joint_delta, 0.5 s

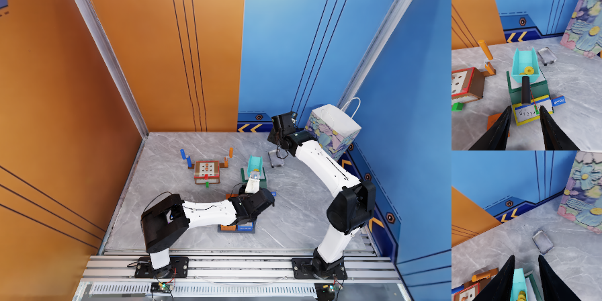R joints 23 104 98 -39 23 39, 482 -180 262, 76 -12 -64, -34 -91 -23, 35. L joints -66 103 64 -5 -44 -33, 287 -57 145, 85 -19 -49, -22 -98 -1, 42. Camera -124 54 879, 64 1 -76, 1 -100 0

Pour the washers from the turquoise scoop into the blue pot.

R500500500500500500501 L500512511497495486501
